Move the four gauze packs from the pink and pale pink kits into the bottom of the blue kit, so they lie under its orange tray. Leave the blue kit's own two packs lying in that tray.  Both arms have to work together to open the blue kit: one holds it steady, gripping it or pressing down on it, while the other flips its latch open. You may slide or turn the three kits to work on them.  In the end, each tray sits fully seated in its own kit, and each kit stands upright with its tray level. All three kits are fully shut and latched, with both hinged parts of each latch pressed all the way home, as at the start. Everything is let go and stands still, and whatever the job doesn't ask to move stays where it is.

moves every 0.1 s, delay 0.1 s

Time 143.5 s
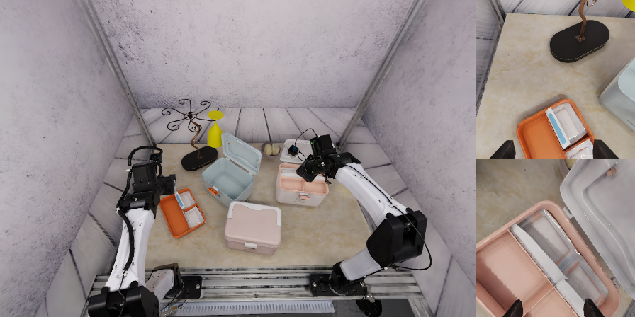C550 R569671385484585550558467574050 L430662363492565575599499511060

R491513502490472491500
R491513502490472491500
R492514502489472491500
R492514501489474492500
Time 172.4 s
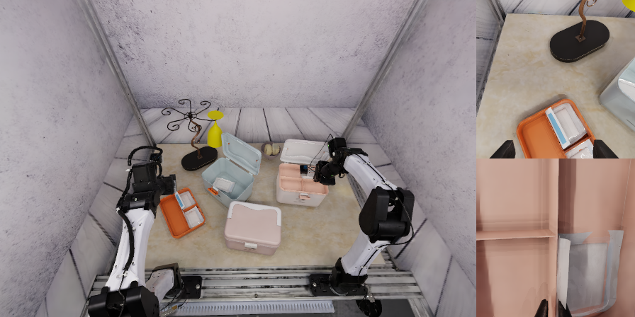C550 R590689384482595525509476597010 L430662363492565575599499511060

R500497506502500500495
R500498505502500500495
R500500504501500500495
R500501502
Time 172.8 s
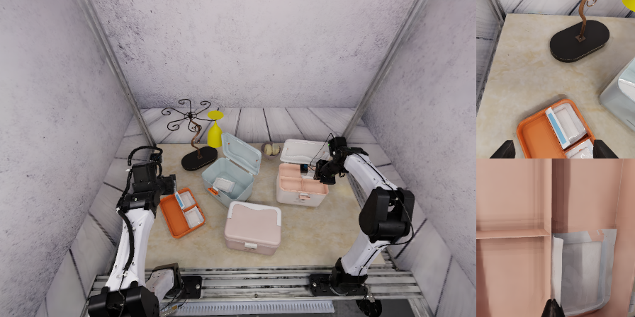C550 R590688385482595527509475596001 L430662363492565575599499511060

R500501502
hold
R500501502501500500507
hold
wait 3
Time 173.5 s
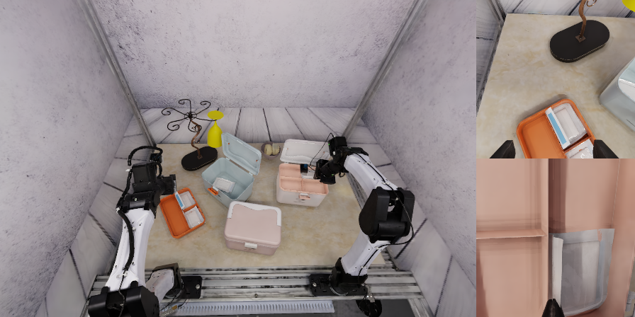C550 R590688386482594528509473596001 L430662363492565575599499511060

hold
R500502499
R499502498
R499502498
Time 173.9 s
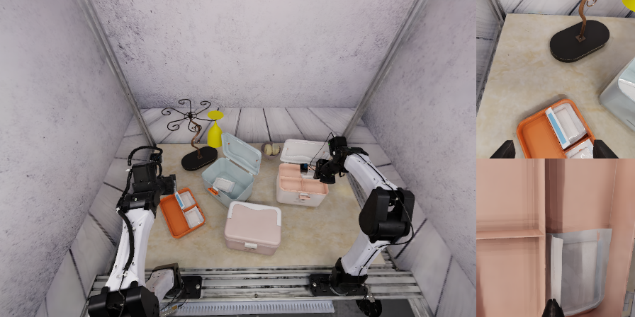C550 R590688386482594528509473596001 L430662363492565575599499511060

R500502498
R500502498
R500502498
R500501498
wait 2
R499495496497500500500
R498491492495500500500
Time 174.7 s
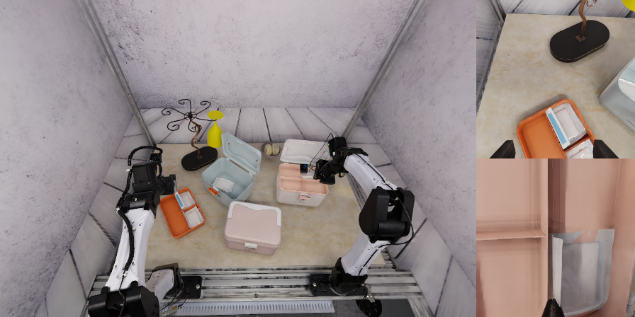C550 R590688386482594528509474596001 L430662363492565575599499511060

R499473500497500500500
R500457510501500500500
R500465509
R499483501
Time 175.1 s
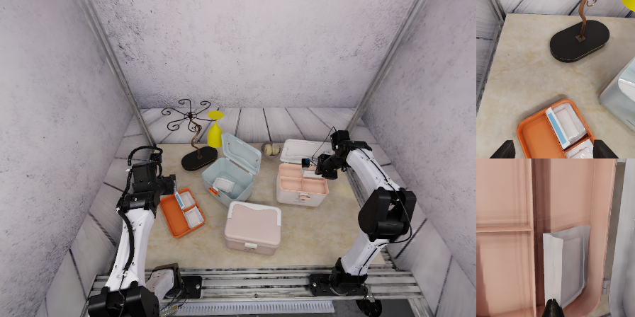C550 R590676390482593532509469595001 L430662363492565575599499511060

R498502493495500500500
R498505494495500500500
R499504497497500500500
R499503498
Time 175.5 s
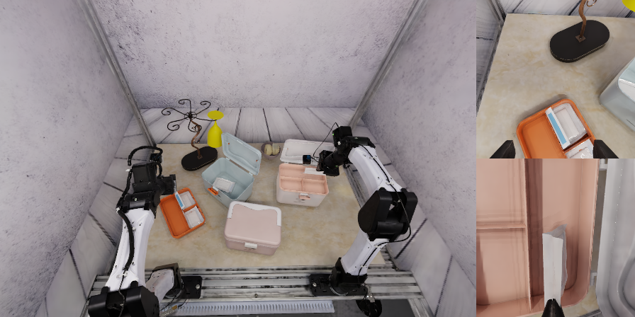C550 R590676388482594529509472596001 L430662363492565575599499511060

R499502499
hold
hold
R500498501
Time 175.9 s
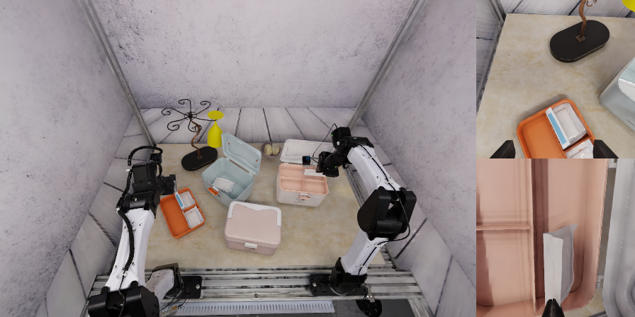C550 R590677387482595527509474596001 L430662363492565575599499511060

R500498502
R500498501
R500499501
hold
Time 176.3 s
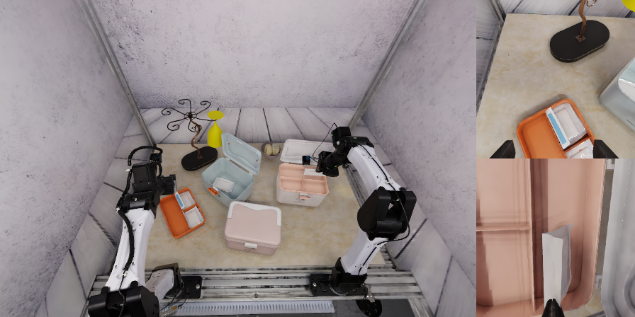C550 R590677388482594528509474596001 L430662363492565575599499511060

hold
hold
R499487488496501500500
R497475475492502500500
R485460473492504503500
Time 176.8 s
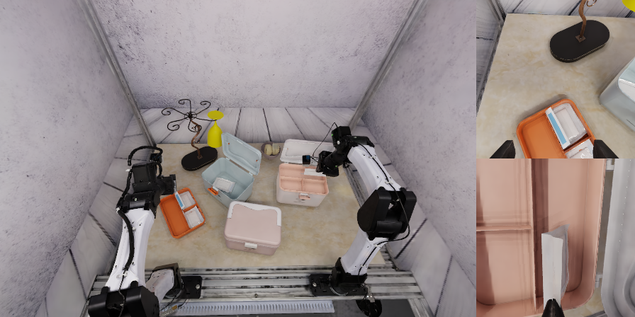C550 R589673386482595526510475596001 L430662363492565575599499511060

R474454473492505506500
R464463476491506510500
R459477479489506512500
R456492481487506514500
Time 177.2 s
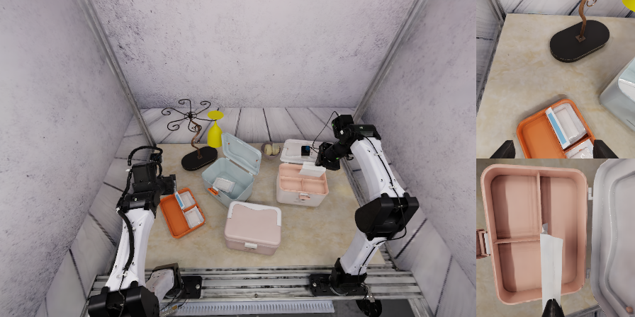C550 R580658382476594526514477596001 L430662363492565575599499511060

R466499486488506511500
R466496488490506512500
R463491490491506513500
R457488490492506514500
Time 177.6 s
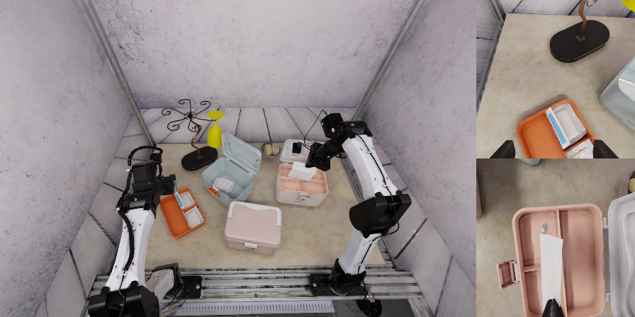C550 R569657379468593518521489597001 L430662363492565575599499511060

R465491492493504512500
R464494493494506512500
R462495496495507512500
R456494499496509513500
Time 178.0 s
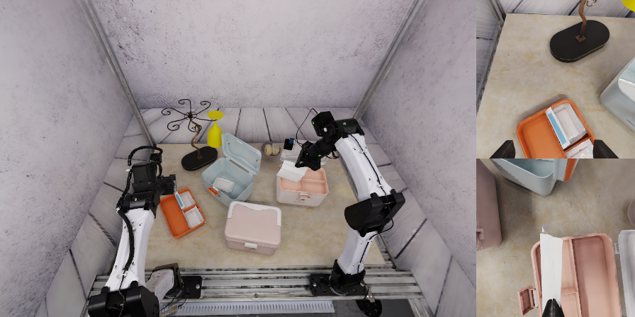C550 R557654376460591514526496597001 L430662363492565575599499511060

R464495501498506511500
R464499503500509510500
R463501505503511510500
R457501505505513510500
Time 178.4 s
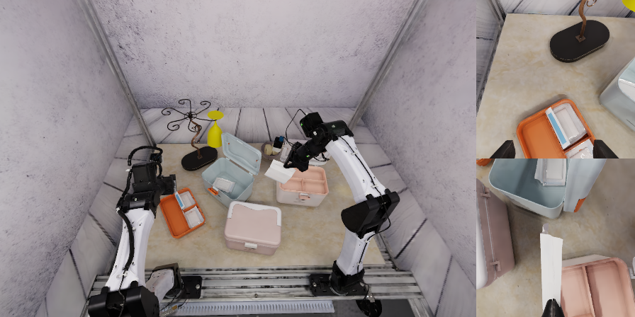C550 R545657375455588513532503595001 L430662363492565575599499511060

R465490506508510509500
R467485509512512509500
R467488511512514509500
R463494509512516508500
